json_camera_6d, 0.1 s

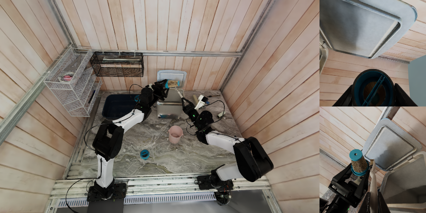R 145 -41 787, -44 -80 41, 41 23 88, 9. L 42 -137 809, 63 -67 40, -29 -68 -68, 56. Camera 865, 3 -62 -79
{"right": {"position": [0.145, -0.041, 0.787], "rotation": [0.799, -0.556, -0.228, 0.410, 0.226, 0.884], "gripper": 0.009}, "left": {"position": [0.042, -0.137, 0.809], "rotation": [-0.724, -0.311, 0.616, -0.287, -0.676, -0.679], "gripper": 0.056}}

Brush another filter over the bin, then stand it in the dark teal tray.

{"right": {"position": [0.143, -0.040, 0.787], "rotation": [0.796, -0.562, -0.222, 0.405, 0.223, 0.887], "gripper": 0.000}, "left": {"position": [0.044, -0.136, 0.808], "rotation": [-0.724, -0.312, 0.615, -0.284, -0.678, -0.678], "gripper": 0.015}}
